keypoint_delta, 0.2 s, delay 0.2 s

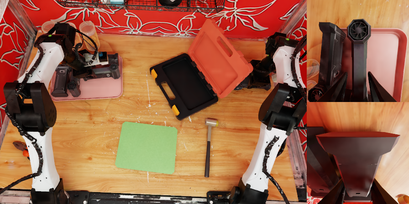R 423 827 474, -12 99 3, -4 3 -100, 50. L -238 799 503, 37 92 16, 13 12 -98, 49. Camera 852, 1 91 41, 100 -2 0

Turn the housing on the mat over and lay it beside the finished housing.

R501502499500501456503498540 L504516503497500497499505488
